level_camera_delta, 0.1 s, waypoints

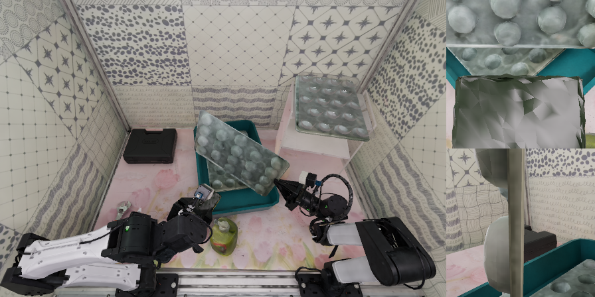R 191 664 397, -82 -17 54, 53 9 84, 4. L -58 587 271, 38 52 77, 83 18 -53, 51. Camera 884, 0 77 64, 100 0 0

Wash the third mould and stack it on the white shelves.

R501506501591519439496 L502497501501500498496
